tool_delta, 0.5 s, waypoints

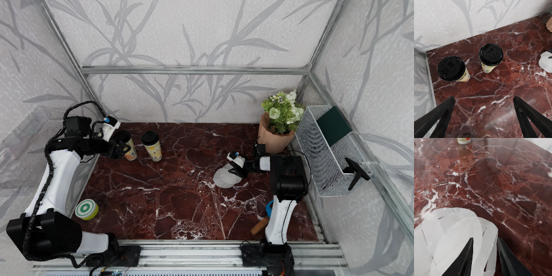R 135 873 523, -71 64 31, 39 -1 92, 39. L -370 627 487, 30 73 62, 91 -1 -42, 94. Camera 894, 0 77 64, 100 0 0

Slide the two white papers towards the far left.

R510509495502502501515 L501500500499501500501
